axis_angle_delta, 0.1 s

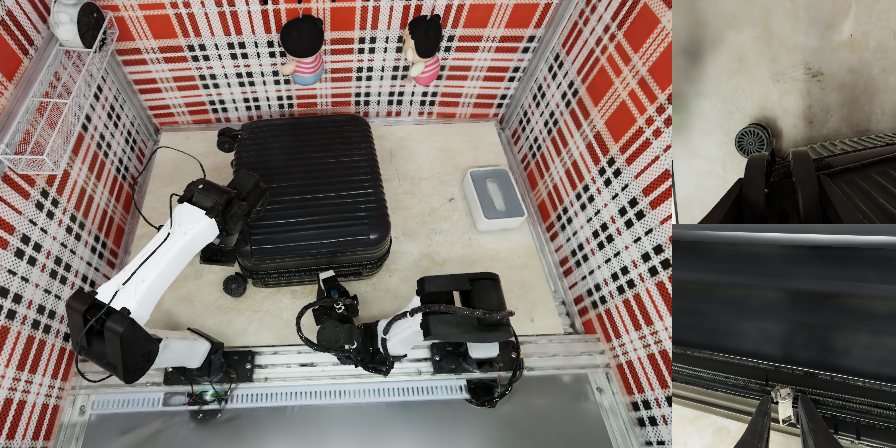R 168 34 104, 95 28 -15, 28 -96 3, 22. L 212 265 187, 17 35 -92, 99 -4 17, 46. Camera -166 17 930, 50 -1 -86, -4 -100 -1

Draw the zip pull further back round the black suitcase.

right position: 0.1 0.2 0.2; rotation: 0.50 -0.07 -0.86 0.3; gripper: 2.3
left rotation: 0.43 0.89 -0.13 0.1; gripper: 0.1
